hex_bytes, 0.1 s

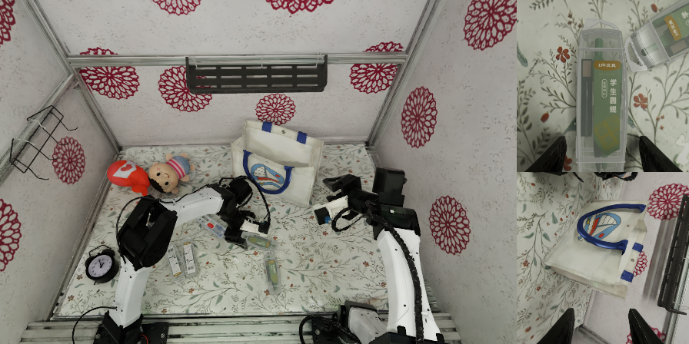R 194 622 440, -50 52 69, -27 -86 44, 51. L -42 874 419, 38 91 -16, -34 -2 -94, 67. Camera 892, -1 77 63, 100 1 0

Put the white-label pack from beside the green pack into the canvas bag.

8307FC81580B81581E706800800800800800800B42
